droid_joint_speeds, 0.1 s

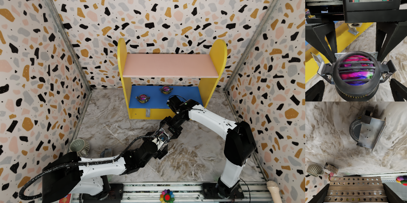R joints 36 106 87 -61 -28 77, 262 -18 142, -16 47 -87, -65 -71 -26, 75. L joints -64 73 29 16 -27 5, 223 15 149, 74 -51 -43, -65 -70 -28, 94. Camera -116 65 880, 64 -1 -77, -1 -100 1

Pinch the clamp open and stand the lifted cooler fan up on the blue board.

[0.00, 0.00, 0.00, 0.00, 0.00, 0.00, 0.28, 0.02, 0.09, 0.15, -0.12, 0.02, 0.03, 0.00]
